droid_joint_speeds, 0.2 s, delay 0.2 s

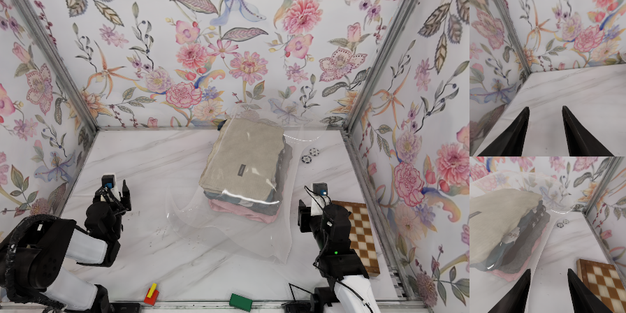R joints 3 36 17 -6 2 -3, 275 -292 159, 91 2 -42, 4 -100 5, 57. L joints -4 91 10 74 -16 9, 359 326 142, 97 21 -9, 19 -96 -19, 51. Camera -133 -67 876, 64 0 -77, 0 -100 -1

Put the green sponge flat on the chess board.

[0.33, -0.13, 0.27, -0.68, -0.03, -0.01, 0.41, 0.00, 0.00, 0.00, 0.00, 0.00, 0.00, 0.48]
